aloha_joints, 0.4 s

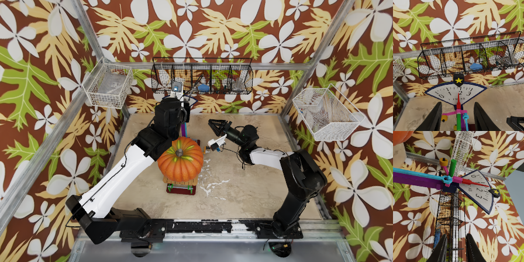R joints 26 103 54 60 -31 -98, 411 -6 289, 52 84 16, -28 -1 96, 23. L joints -38 76 89 -22 -34 0, 371 134 461, 99 -7 -15, -8 -99 -10, 39. Camera -118 66 881, 63 0 -78, 0 -100 0
[-0.668, 1.329, 1.545, -0.382, -0.593, 0.002, 0.42, 0.459, 1.790, 0.947, 1.049, -0.546, -1.703, 0.25]

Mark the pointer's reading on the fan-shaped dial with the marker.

done
